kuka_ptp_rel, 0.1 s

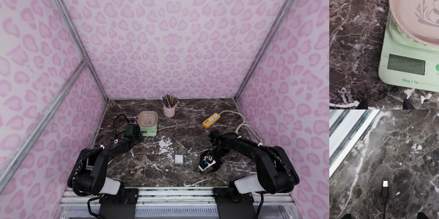R joints 16 83 40 -58 -29 -112, 136 -176 55, -31 43 -85, 82 58 0, 65. L joints -14 83 35 -4 -7 -22, 339 239 59, 61 -4 -79, 14 -98 16, 36. Camera -119 50 885, 64 1 -77, -1 -100 -1

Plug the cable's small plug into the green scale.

R: GRIP(62.2)
L: GRIP(35.7)
